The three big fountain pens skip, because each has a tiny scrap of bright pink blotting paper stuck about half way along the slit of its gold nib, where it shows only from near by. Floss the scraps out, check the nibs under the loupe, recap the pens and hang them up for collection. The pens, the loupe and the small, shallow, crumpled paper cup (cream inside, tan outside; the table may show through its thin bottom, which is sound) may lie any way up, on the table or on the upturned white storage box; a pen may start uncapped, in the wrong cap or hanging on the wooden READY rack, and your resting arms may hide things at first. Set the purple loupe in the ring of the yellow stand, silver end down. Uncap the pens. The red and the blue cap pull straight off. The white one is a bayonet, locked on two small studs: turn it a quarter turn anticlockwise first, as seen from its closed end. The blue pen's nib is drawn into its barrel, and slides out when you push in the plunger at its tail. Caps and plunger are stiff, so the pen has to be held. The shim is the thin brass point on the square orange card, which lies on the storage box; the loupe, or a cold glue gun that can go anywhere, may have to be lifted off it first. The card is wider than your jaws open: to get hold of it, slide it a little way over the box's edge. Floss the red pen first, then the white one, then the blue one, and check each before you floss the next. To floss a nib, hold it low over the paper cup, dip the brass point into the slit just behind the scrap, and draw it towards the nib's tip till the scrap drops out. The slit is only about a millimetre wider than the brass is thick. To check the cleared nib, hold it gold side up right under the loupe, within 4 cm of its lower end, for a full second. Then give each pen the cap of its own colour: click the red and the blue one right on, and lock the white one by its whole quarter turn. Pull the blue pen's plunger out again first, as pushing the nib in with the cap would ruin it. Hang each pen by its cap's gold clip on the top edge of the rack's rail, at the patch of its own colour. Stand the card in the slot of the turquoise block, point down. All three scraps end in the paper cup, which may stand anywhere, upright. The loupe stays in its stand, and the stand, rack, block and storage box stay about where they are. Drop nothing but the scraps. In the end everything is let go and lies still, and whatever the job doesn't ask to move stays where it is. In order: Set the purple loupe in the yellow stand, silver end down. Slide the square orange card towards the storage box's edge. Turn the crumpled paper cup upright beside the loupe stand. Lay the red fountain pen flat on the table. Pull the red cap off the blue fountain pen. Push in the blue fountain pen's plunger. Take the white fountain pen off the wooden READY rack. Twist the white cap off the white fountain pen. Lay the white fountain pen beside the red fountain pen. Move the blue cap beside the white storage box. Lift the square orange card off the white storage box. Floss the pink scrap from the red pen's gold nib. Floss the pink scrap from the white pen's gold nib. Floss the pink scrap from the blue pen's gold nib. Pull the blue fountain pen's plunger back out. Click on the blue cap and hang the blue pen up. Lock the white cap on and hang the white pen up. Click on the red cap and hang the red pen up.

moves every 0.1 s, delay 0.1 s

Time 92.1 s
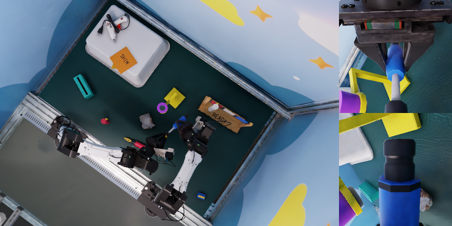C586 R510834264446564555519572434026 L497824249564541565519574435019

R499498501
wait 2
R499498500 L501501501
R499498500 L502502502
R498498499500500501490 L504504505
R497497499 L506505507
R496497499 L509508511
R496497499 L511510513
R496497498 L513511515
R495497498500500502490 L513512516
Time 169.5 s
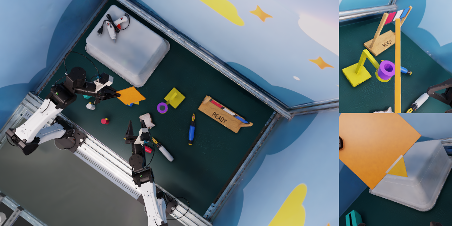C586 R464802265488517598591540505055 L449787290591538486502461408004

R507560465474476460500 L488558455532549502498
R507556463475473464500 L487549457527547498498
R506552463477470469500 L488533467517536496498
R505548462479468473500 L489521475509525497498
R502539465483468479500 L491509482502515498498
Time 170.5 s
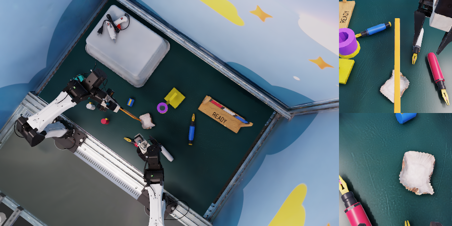C586 R472838242467575557582492557055 L447808278573554458448504415004

R498539463492464502500 L495502490493502503498
R496538461494465505500 L496503493494501503498
R495532465496470507500 L498502496496501502498
R493523470498475508500 L499502498
R492510480501483507500
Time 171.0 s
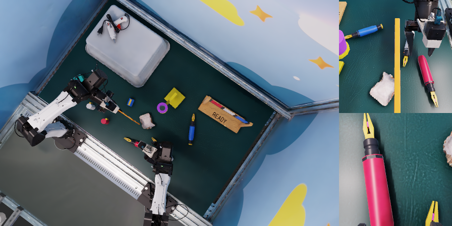C586 R475854232451581533557500583055 L446808275571552453446497416004

R492503485502489506500
R492500488501494505500
R493500489499496504500
R495500489498498504500
R495500489498499504500
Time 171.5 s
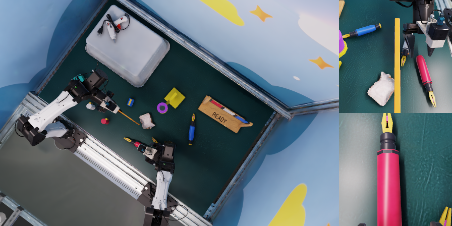C586 R474855230446579529546499589055 L446808275571552452446496416004

R496500491498499503500
R498499494
R499497498
R500498500
hold
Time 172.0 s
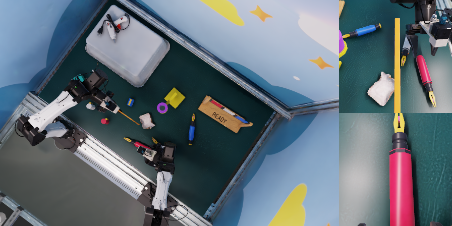C586 R473855228443578527546503589055 L446808275571552452446496416004

hold
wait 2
R497504502
R494507505500499500500
R488515509
R482522513500498500500
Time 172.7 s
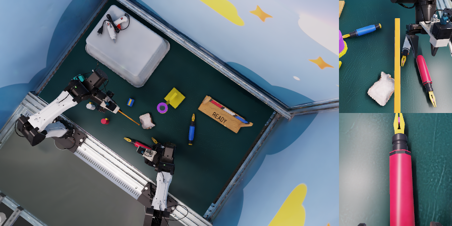C586 R472856228443578527545502589055 L446808275571552452446496416004

R482525513
R486522515
R491516515502502499500
R493514514502502498500
R496510511502502498500
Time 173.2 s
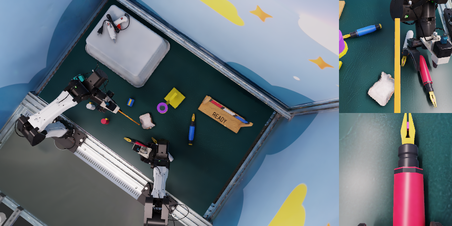C586 R465864231441577524542504591055 L446808275571552452446497416004

R499508508501502497500
R501506506501502497500
R501506505500502497500
R501506503
R501506502
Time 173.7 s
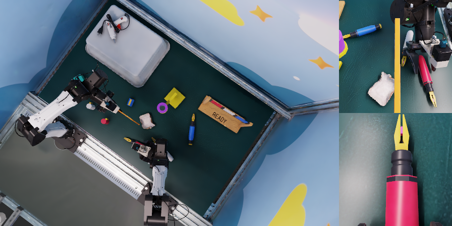C586 R464864232441576526543502590055 L446808275571552452446497416004

R501505502
R501504501
R501502501500500500460
R500500501500500500460
R500500500500500500464
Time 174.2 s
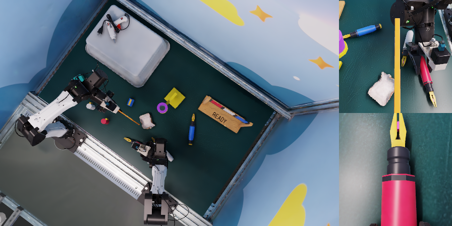C586 R465866233443578526544502590031 L446808275571552452446497416004

R500500500500500500475
R500500500500500500475
R500500500500500500475
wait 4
R500493500
R500486500
R504470503500501500490
R508455507500503500490
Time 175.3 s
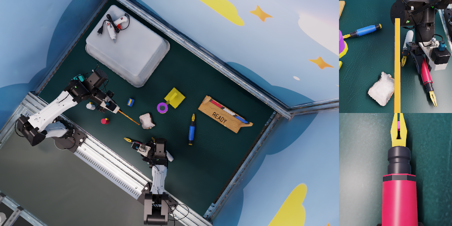C586 R465865232443578525544503590026 L446808275571552452446497416004

R521445520501507499490 L502502498
R534445525499511498490 L503504497500501499498
R547464528495515496490 L506510494
R552481528494516496490 L508517491498502499498
R547505524492514496490 L510521489497503499498
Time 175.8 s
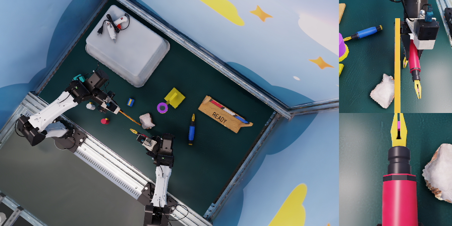C586 R476847244449579535556499583026 L447809274571552452444499417004

R541520521493512497490 L512521489497503499498
R525522514496507497490 L514522489497503498498
R515518511500504498490 L515524488496504498498
R508506511504502498490 L515524488495504498498
R506501508504502499490 L515521489495504498498
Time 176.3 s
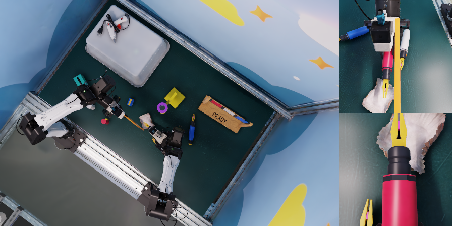C586 R487855249456584533565504576026 L452819269568550447439499420004

R504500505 L514520492495503497498
R503499503 L513519495496502497498
R503499502 L513520499496501498498
R503499501 L513520502496501499498
R502499500 L511517503496501499498
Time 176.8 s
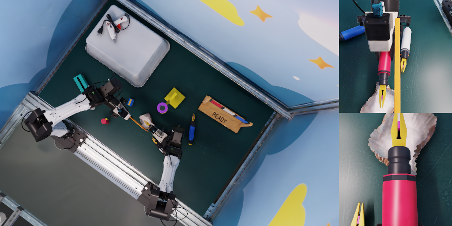C586 R488856250457583535566502575026 L457826269568549445438499422004

R501499500 L508513501496501499498
R500500500 L504506499497501499498
L501502497497501499498
L500501496497501499498
L499501496496501500498
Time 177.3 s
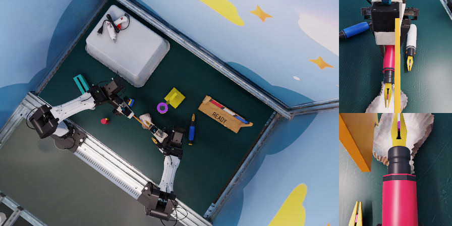C586 R489856250458583536567502575026 L459830270568548445438500422004

L499502496496501500498
L498502495496501500498
L499502496496500501498
L498502497497500501498
L499502498
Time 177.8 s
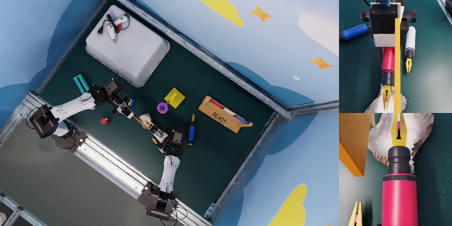C586 R489856250458583536567502575026 L459830270568547444437499422004

L499502498
hold
hold
hold
hold
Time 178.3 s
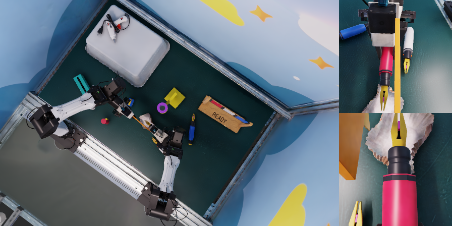C586 R489856250458583535567502575026 L459830269568546443437497422004

L502501503
L503502505
L506503509501501499498
L509501513
L510498514502502497498
L509496514503502496498
L504495511502501497498
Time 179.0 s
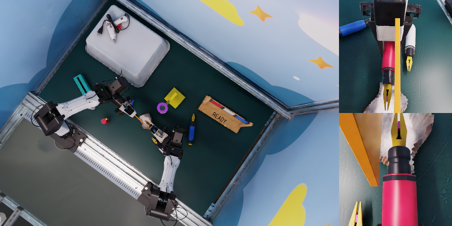C586 R489856250457583536567502575026 L461834271567547442436495423004

L502494508502500497498
L501493505
L501493505
L501493505
L501493505
L501494505
L501494504
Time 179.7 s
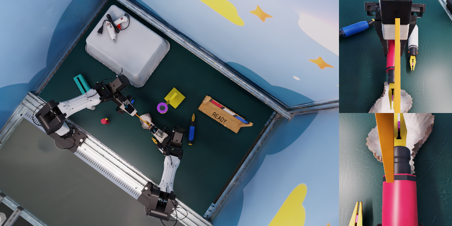C586 R489855251457583536567502575026 L462833272567546442436497423004

L501495503
L501497502
L500498501
hold
hold
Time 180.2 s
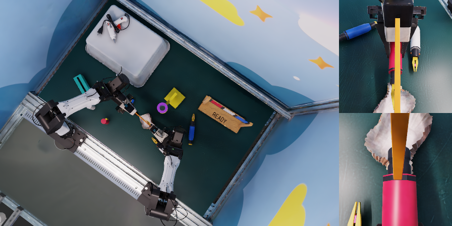C586 R489855251457583536567502575026 L462832273568545442436499423004

L500500500
L500502502
L500503501
L500504501
L501505501
L501505501
L501506501
L501507502
L501507502
L501507502
L501507501
L501507501
L501507501
L500506500
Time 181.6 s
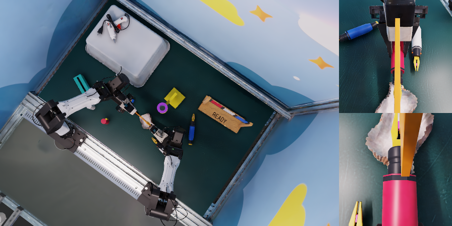C586 R489856250457583536567502575026 L463833274568545442436499423004

L500504500
L499503500
L499503500
L499503500
L499503500
L499503500
L499503500
L499503500
L499503499
L499502499
L499502500
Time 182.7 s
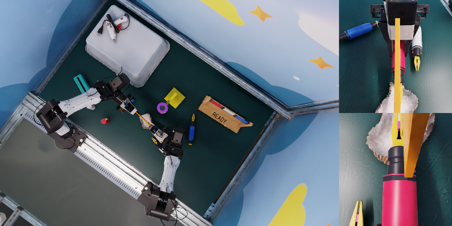C586 R489856250457583535567503575026 L463834274568545442436499424004

L499502500
L499502500
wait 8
L499502499
L498502498
L497502498
L497501498
R500498502 L497501498
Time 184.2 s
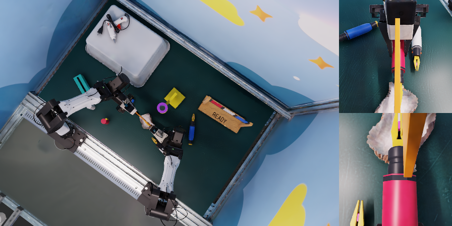C586 R489856250457583535567503574026 L463834274568544442435499424004

R501498502 L497500498
R501498502 L497500498
R500498502 L497500498
R500498502 L497500498
R500498502 L497500498
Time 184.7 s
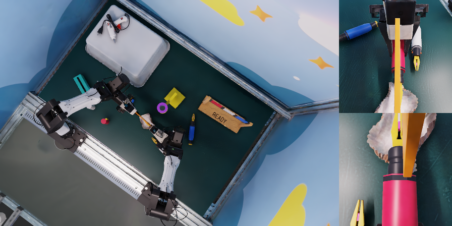C586 R489856250457584535567503574026 L463834274568544442435500424004

R500498502 L498499499
R500498502 L498499499
R500498501 L500497499
L501496500
L501496500
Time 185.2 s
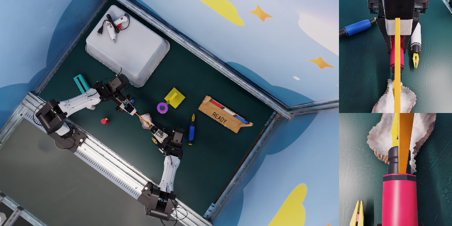C586 R489856250457583535566503575026 L462835274568546443436499423004

L501496500
L501497500
L501497500
L501497500
L500498500
L500499501
L498499503
L496500504
L494501505
L493501506
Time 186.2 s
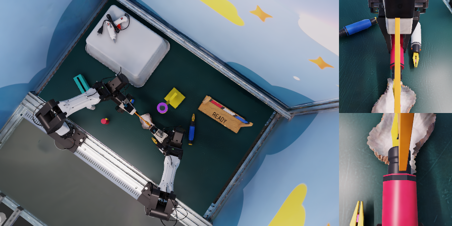C586 R488856250457583535566503575026 L461835274568546443436498423004

L493502506
L492502507
L492502507
L493502507
R502502500 L494499506500502498498
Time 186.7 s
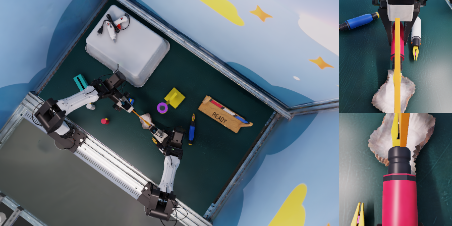C586 R488855250456582536566502575026 L458836277568547444437498422004

R502503499 L494497506499503498498
R502504498 L493490505499503498498
R502504498 L493484503498503497498
R502505498 L492478497498503497498
R501505496 L493471495500502495498
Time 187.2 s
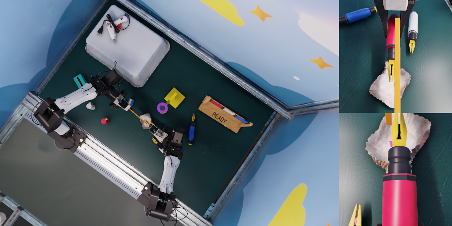C586 R488854251457582537566501575026 L453835278566549443437494423004

R500504496 L494465491501502493498
R499504496 L494461489502502492498
R499504496 L498470492501502493498
R499504496 L501481496500502494498
R499503497 L504488500500501494498
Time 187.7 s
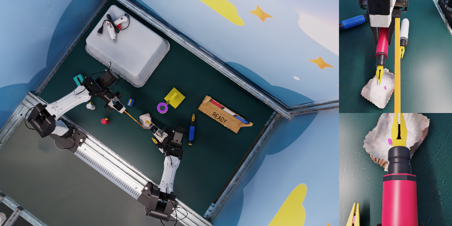C586 R489855251458583537567501575026 L449827275566549443437495423004

R499503497 L506489501500501494498
R499503497 L507489501501501493498
R499503498 L506489502501501493498
R499502498 L506490502501501493498
R499502499 L505490501500501494498
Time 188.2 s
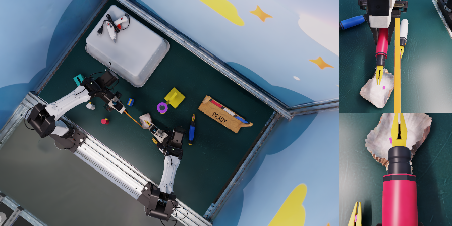C586 R489855251458583536567502575026 L449827275566549443437495423004

R499502499 L505491500500501495498
R499502499 L503493501500501497498
L502496500
hold
hold
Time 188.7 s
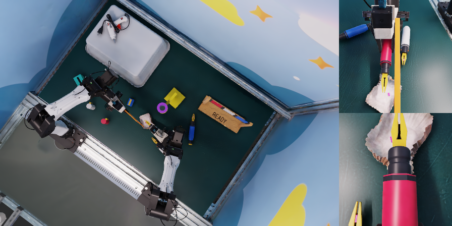C586 R489855251457583536567502575026 L451824275568545442436499423004

L499502500
L499502500
L499502500
L499502499
L499502500
L499502500
hold
